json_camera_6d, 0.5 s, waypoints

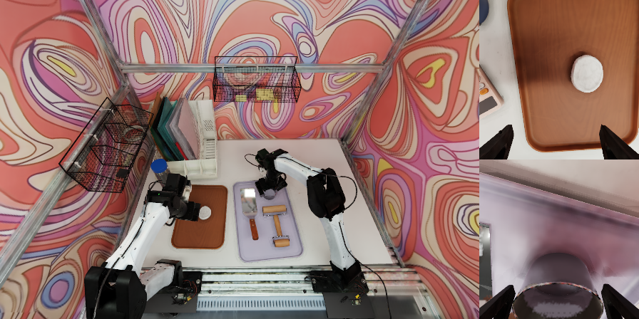R 145 156 968, 1 66 75, 94 -27 22, 88. L -215 215 812, 4 38 92, 99 8 -8, 84. Camera 870, -1 -64 -77
{"right": {"position": [0.145, 0.156, 0.968], "rotation": [-0.349, -0.701, 0.622, 0.937, -0.271, 0.220], "gripper": 0.088}, "left": {"position": [-0.215, 0.215, 0.812], "rotation": [0.107, -0.919, 0.379, 0.994, 0.085, -0.075], "gripper": 0.084}}

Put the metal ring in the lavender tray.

{"right": {"position": [0.143, 0.099, 0.903], "rotation": [-0.349, -0.705, 0.617, 0.937, -0.271, 0.221], "gripper": 0.088}, "left": {"position": [-0.215, 0.215, 0.812], "rotation": [0.107, -0.918, 0.381, 0.994, 0.085, -0.075], "gripper": 0.084}}
